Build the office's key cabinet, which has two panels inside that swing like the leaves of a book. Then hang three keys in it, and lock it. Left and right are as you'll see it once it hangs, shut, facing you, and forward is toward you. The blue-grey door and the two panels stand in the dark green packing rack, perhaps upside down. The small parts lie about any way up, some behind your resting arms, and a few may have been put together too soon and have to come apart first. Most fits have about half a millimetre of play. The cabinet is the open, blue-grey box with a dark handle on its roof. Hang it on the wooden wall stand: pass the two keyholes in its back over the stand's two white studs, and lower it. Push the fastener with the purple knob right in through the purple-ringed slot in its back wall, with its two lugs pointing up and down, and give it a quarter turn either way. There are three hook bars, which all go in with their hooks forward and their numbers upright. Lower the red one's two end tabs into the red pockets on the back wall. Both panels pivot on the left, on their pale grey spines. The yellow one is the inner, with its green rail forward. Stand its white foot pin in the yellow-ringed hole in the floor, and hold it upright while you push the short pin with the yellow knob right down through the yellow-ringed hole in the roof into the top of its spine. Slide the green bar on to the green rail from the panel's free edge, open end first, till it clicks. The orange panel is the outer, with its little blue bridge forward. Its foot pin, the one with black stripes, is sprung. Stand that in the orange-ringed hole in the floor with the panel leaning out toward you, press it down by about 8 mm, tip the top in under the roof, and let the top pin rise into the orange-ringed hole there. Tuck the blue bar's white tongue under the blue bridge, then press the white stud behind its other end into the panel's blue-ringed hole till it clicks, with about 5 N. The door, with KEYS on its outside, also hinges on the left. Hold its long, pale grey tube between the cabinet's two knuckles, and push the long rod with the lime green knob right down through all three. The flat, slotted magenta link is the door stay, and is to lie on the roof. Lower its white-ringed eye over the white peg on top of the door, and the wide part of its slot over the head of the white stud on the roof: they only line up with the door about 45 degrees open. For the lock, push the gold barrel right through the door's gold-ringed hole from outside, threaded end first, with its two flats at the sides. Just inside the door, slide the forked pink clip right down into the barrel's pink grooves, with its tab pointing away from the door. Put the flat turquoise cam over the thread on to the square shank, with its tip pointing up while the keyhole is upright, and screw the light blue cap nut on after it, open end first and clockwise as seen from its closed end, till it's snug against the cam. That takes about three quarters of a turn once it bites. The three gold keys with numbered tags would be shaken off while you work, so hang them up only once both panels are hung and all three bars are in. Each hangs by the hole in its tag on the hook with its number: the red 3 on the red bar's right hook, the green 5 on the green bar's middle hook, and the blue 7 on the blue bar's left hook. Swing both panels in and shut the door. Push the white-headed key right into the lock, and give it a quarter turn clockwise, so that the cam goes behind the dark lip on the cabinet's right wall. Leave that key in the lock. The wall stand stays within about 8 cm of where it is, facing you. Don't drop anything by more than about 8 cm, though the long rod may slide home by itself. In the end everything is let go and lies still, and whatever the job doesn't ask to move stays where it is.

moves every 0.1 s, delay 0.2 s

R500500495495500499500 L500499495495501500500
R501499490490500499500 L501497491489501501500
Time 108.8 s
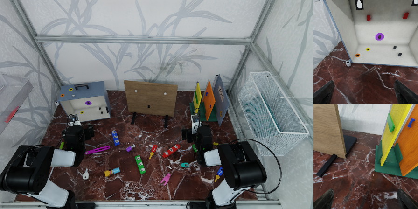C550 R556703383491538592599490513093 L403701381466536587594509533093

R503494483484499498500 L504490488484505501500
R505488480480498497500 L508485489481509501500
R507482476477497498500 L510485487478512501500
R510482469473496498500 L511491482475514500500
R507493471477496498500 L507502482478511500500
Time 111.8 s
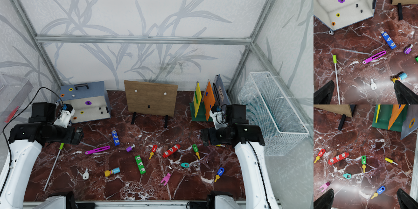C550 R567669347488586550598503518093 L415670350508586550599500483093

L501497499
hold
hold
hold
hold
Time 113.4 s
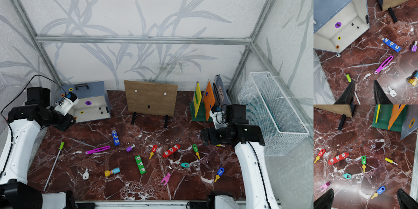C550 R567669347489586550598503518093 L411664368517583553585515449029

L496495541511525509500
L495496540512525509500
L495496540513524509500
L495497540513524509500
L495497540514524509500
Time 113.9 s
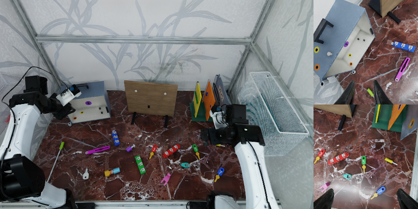C550 R567669347489586550598502518093 L408662382523579557564532430029

L495497540514524509500
L495497539515523509500
L495497539515522509500
L495498539516521509500
L494499540516520510500
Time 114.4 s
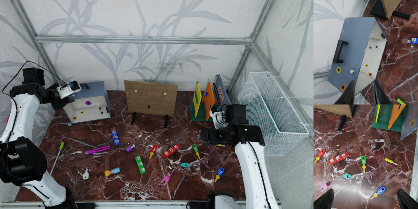C550 R567669347489586550598502518093 L405659396530572563540550423029

L494501538515517509500
L494502535513514508500
L496503527510510505500
L499505523507507503500
L502507520505505501500
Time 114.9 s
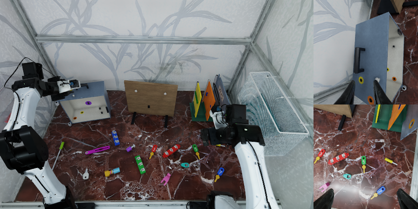C550 R567669347489586550598502518093 L402658409534565569518567428029

L503509520503503500500
L504510516
L505513513
L507517511498502498500
L508518511498502498500
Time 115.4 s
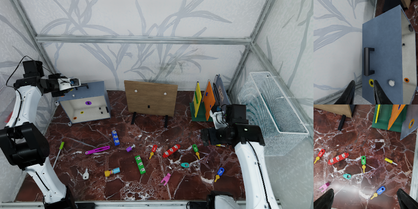C550 R567669347489586550598502518093 L401657414534561571515571432029

L508521511497502498500
L507522511497501498500
L506520509497501498500
L504518507497501498500
L503517505497500498500
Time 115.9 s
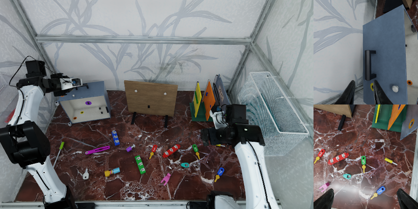C550 R567669347489586550598502518093 L403659416535561571513572432029

L504515505497500498500
L504515505497500498500
L504515505497500498500
L502515504497500498500
L501511502497500498500
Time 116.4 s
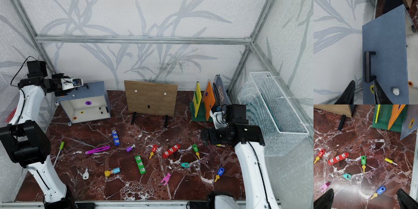C550 R567669347489586550598502518093 L403660417535561571513572431029

L501506500
L502502499
L502500499
L501501499
L501500498
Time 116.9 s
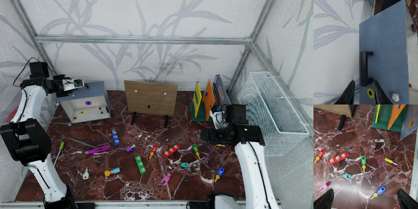C550 R567669347489586550598502518093 L403663417535562570514570430029

hold
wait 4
L504504504501500500500
L507507509502501500500
L508508513
L507506516503500500500
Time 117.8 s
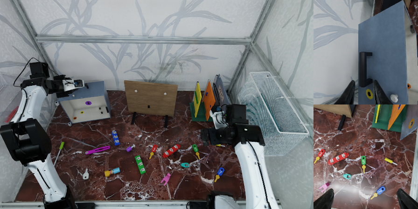C550 R567669347489586550598502518093 L404664417536563569515569429029

L504507516503500500500
L501505514
L500504512
L501503512503499501500
L502502512503499501500
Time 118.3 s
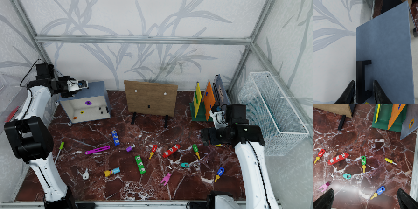C550 R567669347489586550598502518093 L406668421538562569515569429029

L502503513
L500504511
L498503509
L497499507502498502500
L497497507502498502500
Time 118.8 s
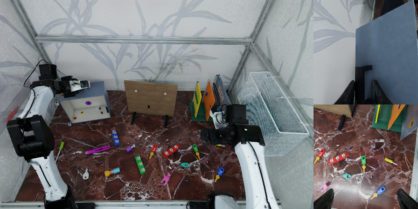C550 R567669347489586550598502518093 L408669423539562569515569429029

L497498506502498502500
L497498506502498502500
L496498506502498502500
L497498505
L497499503
L498497502
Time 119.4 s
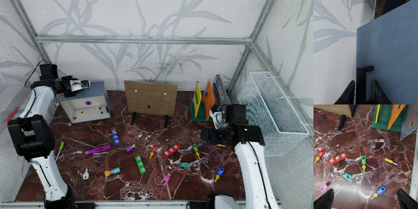C550 R567669347489586550598502518093 L408670424538561570515570430029

L499497501
L500497501
L500497501
L500497500
hold
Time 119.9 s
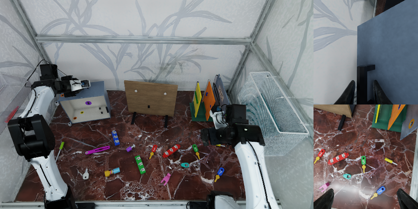C550 R567669347489586550598502518093 L407669424536561570515571431029

hold
L501501499500501500472
L501501499500501500472
L501500500500501500488
L500500500500501500488
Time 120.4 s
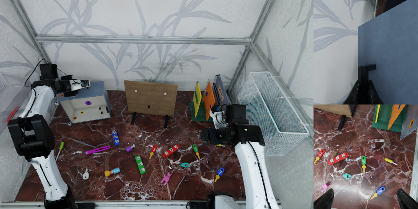C550 R567669347489586550598502518093 L407669425536561571515571431014

L500500500500501500487
hold
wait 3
L502488500502501500490
L503476500504502500490
L503464500506502500490
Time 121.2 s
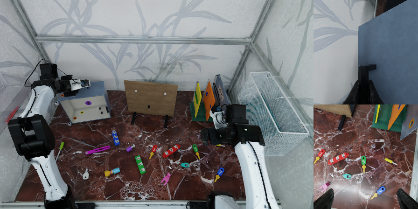C550 R567669347489586550598502518093 L407669425536561570515571431014

L504452500509502500490
L506439502513503501490
L508427505518504501490
L519429498518507501490
L530438489515510501490
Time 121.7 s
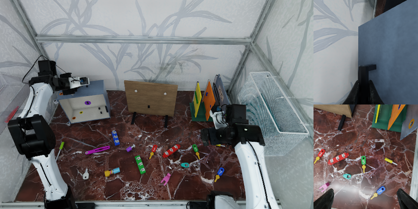C550 R567669347489586550598502518093 L407662424536562570515570430014

L540446479512511500490
L545442471512512500490
L534439475514509499490
L527438477515508499490
L528441476515507499490
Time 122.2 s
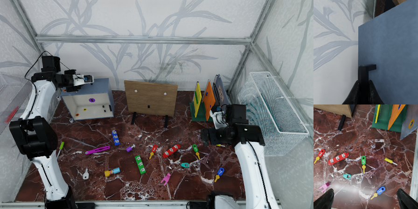C550 R567669347489586550598502518093 L419657420543562566507570429014

L532446472513507499490
L532449472512507499490
L538447472513507499490
L540447473514506499490
L533451476514504499490
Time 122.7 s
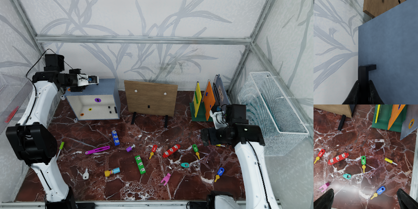C550 R567669347489586550598502518093 L429651413548560564502572430014

L534452482514502498490
L535453487514500497490
L531455491514499497490
L534456495515498497490
L536455497516497496490
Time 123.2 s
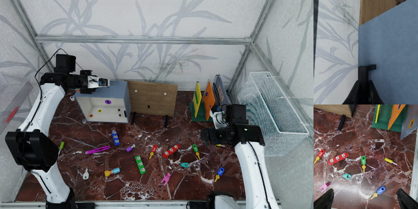C550 R567669347489586550598502518093 L445648406553560560497571430014

L534454498517497496490
L535454498517497495490
L535454499517496494490
L531453500517496493490
L534455500517496493490
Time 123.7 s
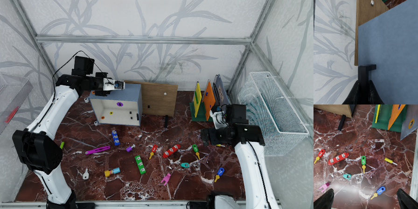C550 R567669347489586550598502518093 L462649403554561558495571430014

L535456500516496492490
L533458501516496492490
L535461501515497492490
L536464502515497491490
L533467504514496492490
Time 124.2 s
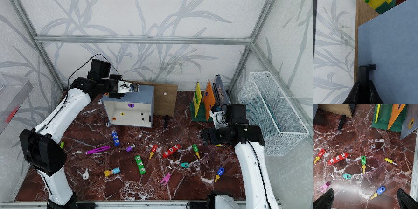C550 R567669347489586550598502518093 L478649399556559558495572431014

L535471504513497491490
L534474505512498492490
L531473505512498492490
L524469506513498491490
L519465510513498491490
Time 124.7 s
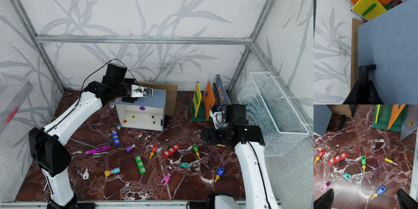C550 R567669347489586550598502518093 L493652396558560556492572431014

L516462514514499491490
L515462515513499491490
L511458516514499491490
L507451516515498490490
L503446517516497490490
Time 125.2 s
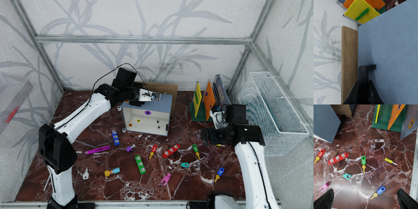C550 R567669347489586550598502518093 L499658396558562552489570429014

L503444518516497490490
L503447518516497490490
L502451518515497491490
L500454516514497491490
L500453515514497491490
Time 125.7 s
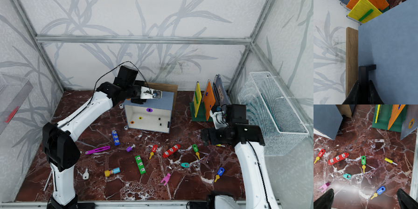C550 R567669347489586550598502518093 L500656398559560554490572431014

L498452513514497491490
L498450512514497491490
L498450512514497491490
L499451511514498491490
L499455510513498491490
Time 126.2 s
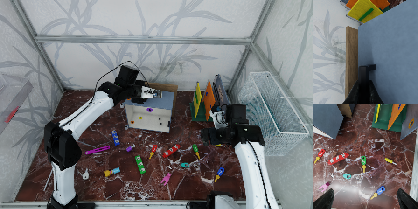C550 R567669347489586550598502518093 L500655399559560554491572431014

L500462508512498492490
L501468505510499494490
L501472502508499495490
L500476500506499496490
L500481499505500497490
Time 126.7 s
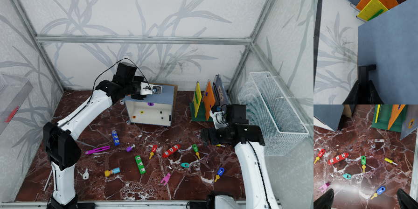C550 R567669347489586550598502518093 L500649402561553559495577436014

L501487499503500498490
L502493500
L502498502
L502500501
L502500501
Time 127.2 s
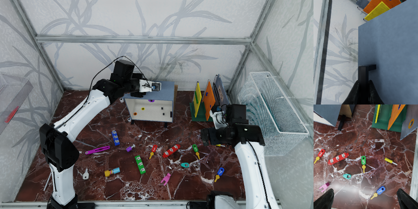C550 R567669347489586550598502518093 L499644402561550561499578438014

L502500501
L502505502500501501490
L501510502499501503490
L500516503497501504490
L500521504495501505490
L500528504493501506490
L500535505492500507490
L500539506491500507490
L499542506491500508490
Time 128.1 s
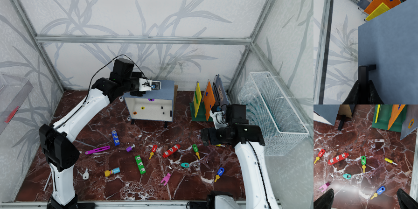C550 R567669347489586550598502518093 L499643402561550561498579438014

L499545506490500508490
L498547506489500508490
L498545505490500508490
L497543506490500507490
L497542507491500506490
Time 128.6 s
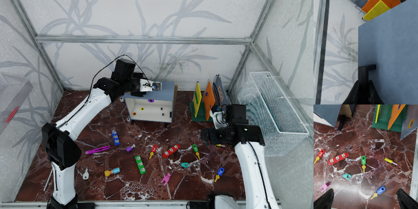C550 R567669347489586550598502518093 L500646403560552560496577437014

L497542508491499506490
L497541508491499506490
L497539507491499505490
L497536506492499505490
L496533505492499504490
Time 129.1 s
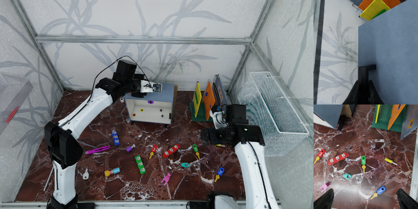C550 R567669347489586550598502518093 L500649403560554559494576436014

L496533505492499504490
L496533505492499504490
L497531504493500504490
L497526502494500504490
L497517500496500503490
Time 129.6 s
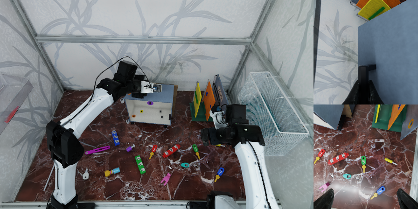C550 R567669347489586550598502518093 L500653405559557558494574433014

L498509498498500502490
L498505497
L499504497
L499504497
L500501497
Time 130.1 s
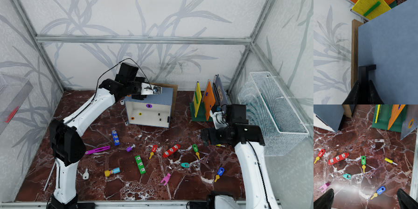C550 R567669347489586550598502518093 L499657405557559556492573432014

L500500497
L500498497
L501498497
L501497498
L501497498
